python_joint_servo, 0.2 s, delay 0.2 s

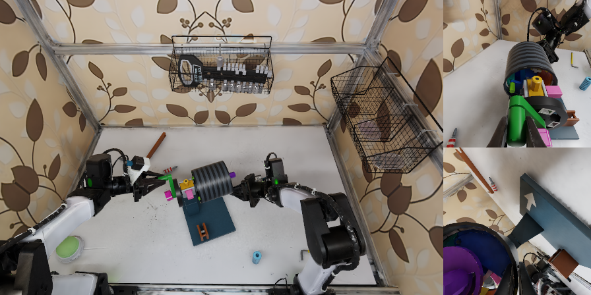R joints 12 98 47 2 -56 81, 326 -91 108, 18 88 -43, -64 -22 -74, 6. L joints -3 77 42 -1 62 32, 311 139 210, 34 -90 -28, -94 -35 0, 17. Camera -112 -78 901, 63 3 -78, 2 -100 -2
right.servo_j([0.209, 1.708, 0.814, 0.029, -0.971, 1.419])
right.gripper.move(0.006)
left.servo_j([-0.049, 1.335, 0.734, -0.021, 1.077, 0.563])
left.gripper.move(0.017)

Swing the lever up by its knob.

right.servo_j([0.209, 1.708, 0.814, 0.029, -0.968, 1.423])
right.gripper.move(0.000)
left.servo_j([-0.099, 1.193, 0.647, -0.016, 1.036, 0.501])
left.gripper.move(0.013)
